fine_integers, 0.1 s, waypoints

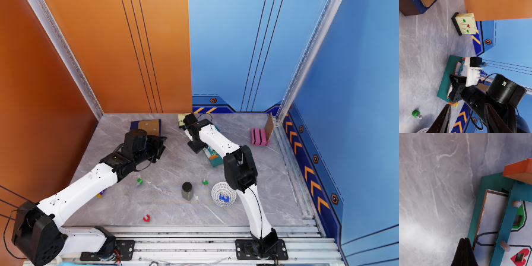R 458 -61 78, 33 -3 -94, 61 -75 24, 0. L 363 96 235, 75 -43 -50, 44 -25 86, 40. Camera -134 -58 879, 65 0 -76, 0 -100 0
45795,-6103,7811,27743,10335,4579,0,36270,9646,23466,18689,10871,6290,3984

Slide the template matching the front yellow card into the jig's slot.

46284,-7172,7719,27844,10454,4607,0,36282,9653,23414,18706,10873,6233,4042
